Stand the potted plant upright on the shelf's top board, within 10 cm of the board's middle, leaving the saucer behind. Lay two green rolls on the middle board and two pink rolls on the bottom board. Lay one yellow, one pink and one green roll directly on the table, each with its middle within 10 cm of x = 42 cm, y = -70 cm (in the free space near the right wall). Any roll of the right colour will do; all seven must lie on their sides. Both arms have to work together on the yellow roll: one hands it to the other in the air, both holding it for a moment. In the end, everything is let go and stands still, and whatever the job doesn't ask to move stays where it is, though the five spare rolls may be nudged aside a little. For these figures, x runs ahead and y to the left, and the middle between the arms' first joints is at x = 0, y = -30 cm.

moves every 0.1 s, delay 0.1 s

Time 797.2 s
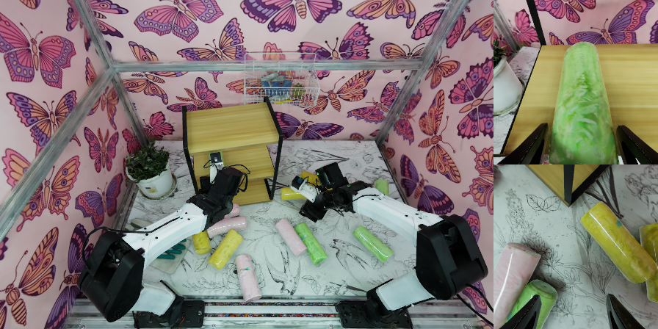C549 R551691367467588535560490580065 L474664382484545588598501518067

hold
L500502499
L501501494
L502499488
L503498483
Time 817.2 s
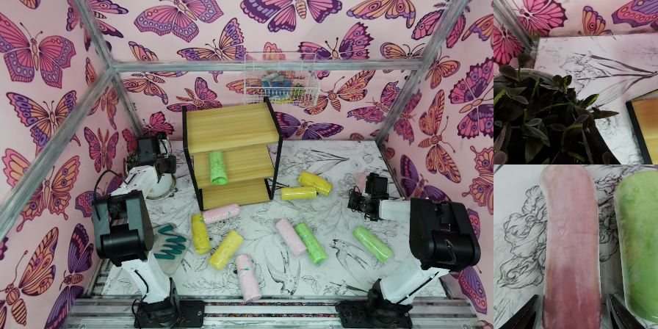C549 R613707382522578559594499466066 L421678409493569572600508502010

R490454487 L497435497507500504490
R487461481 L495419496511500505491
R488480481497500501500 L493421500513500506491
R492495484496500501500 L490424507517499507491
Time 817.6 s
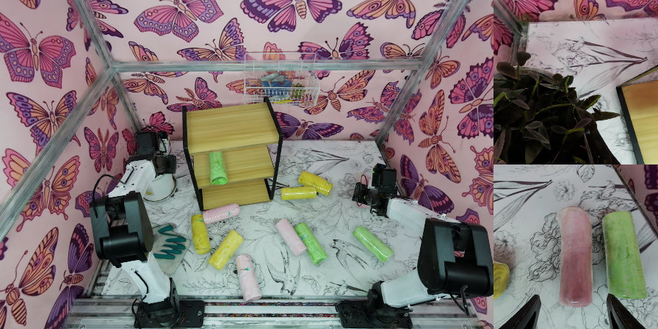C549 R610691380521575563594500467066 L424676404499578563600503498010

R497503490496501501500 L488426515521498509491
R498503493497501500500 L486426520524497510491
R498501495 L486427521524497510491
R498500496 L485427521525497510491
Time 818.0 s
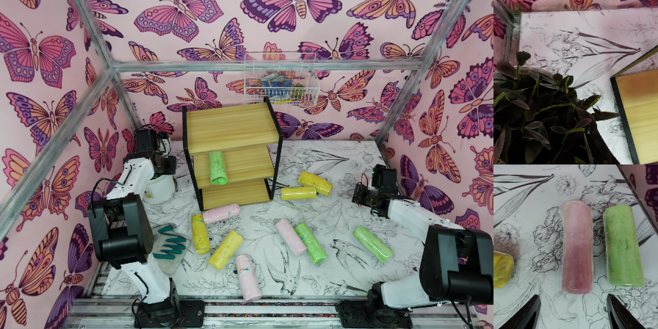C549 R610692378521577560594500467066 L425675402500580560600502497010

R498500497 L486428522525497510491
R486487486502501500500 L487419513525500510491
R473475475503500499500 L489417503523503510491
R466472468504499499500 L494428494519504508491
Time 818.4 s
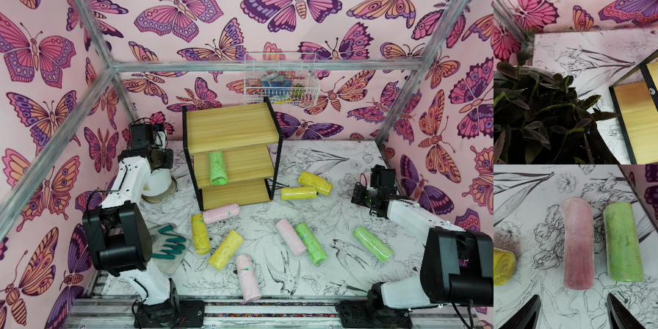C549 R607690377521576561594500467066 L424661403497572569600507497010

R470479465 L498444488515505506491
R477492464498502499500 L502459487511506504491
R478497464496503498500 L507464489509507503491
R478496463497502498500 L510462491509507503491
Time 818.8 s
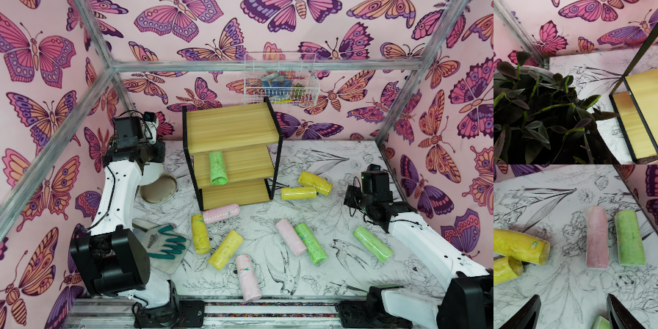C549 R594678368519571568596502471066 L423644395496564577599513494010

R479494465498503497500 L512457492511506503491
R481492466499503497500 L515451493513506504491
R481491467499503497500 L517449493513505504491
R482488469500504497500 L519450495513505504491
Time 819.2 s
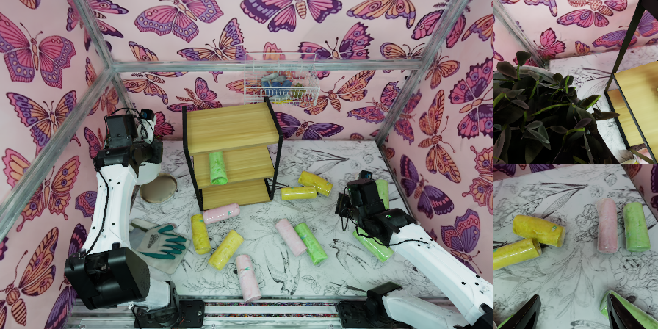C549 R583674358517570569597501475066 L426634389498561580599515491010

R482482470502504497500 L520452496512505503491
R482480471503504497500 L519454496511504503491
R484480472504504497500 L518455496511503503491
R486480472504504497500 L518454497511502503491
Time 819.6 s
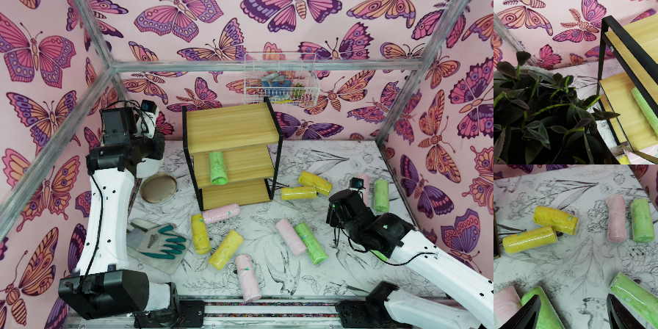C549 R573668350515569571598501479066 L432623385501556582598516487010

R486480472505504496500 L518454496511502503491
R486481473505504496500 L517454497511501503491
R487483475504504495500 L517455497511500502491
R492485478504505495500 L516458498511500501491
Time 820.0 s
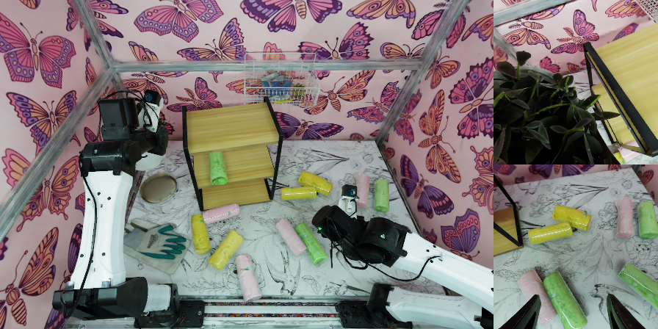C549 R563662341511565575599503483066 L439611380503552585597520484010

R495485482505505495500 L513463501510499501491
R501489488504505495500 L508472505509499500491
R502491491504504495500 L507477507508498500491
R502492493504503496500 L506480510507498500491
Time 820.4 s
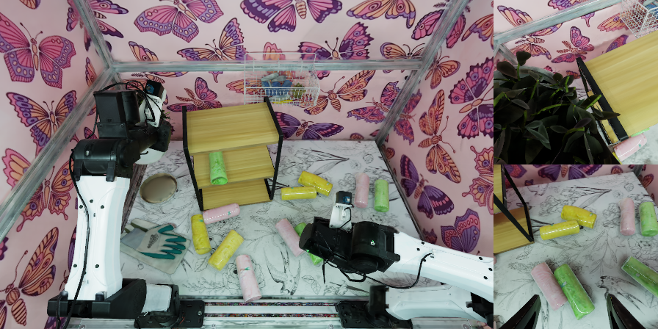C549 R557657335511563577598503483066 L444601376504548587596523483010

R500492493504502495500 L507480511507499500491
R500493495503502495500 L506480514508499499491
R501493497503502495500 L505484517507499499491
R503495498503501495500 L505489519506499499491
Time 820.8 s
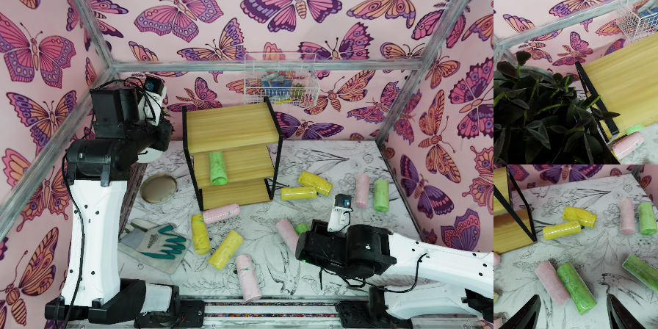C549 R555656332511562577598504483066 L446597373504547588596524483010

R503495498503501495500 L505489520506499499491
R501494498503500495500 L506487519507499499491
R500494498503500495500 L506485519507499499491
R501495499503500494500 L505487520507499499491
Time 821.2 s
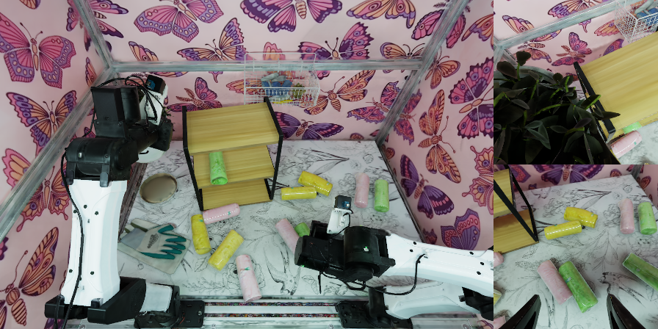C549 R554654331511562578598504483066 L447596372505547588596524482010

R504497501503501494500 L503489521507499499491
R505498502503501494500 L502492521506499499491
R505498502502501494500 L502492522506499499491
R504498502502500494500 L502492522506499499491
